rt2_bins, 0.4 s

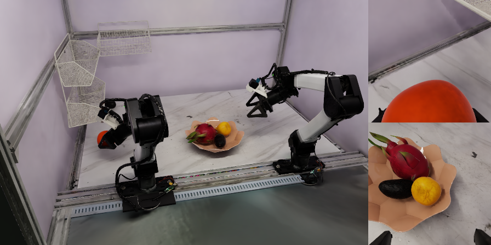R 217 -166 162, 31 75 -59, 94 -33 7, 83. L 210 444 86, 34 73 -59, 88 -47 -7, 74. Camera -787 325 742, 84 -17 -51, -20 -98 0

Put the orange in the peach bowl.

0 128 107 128 125 133 91 17 127 82 137 116 138 94 71
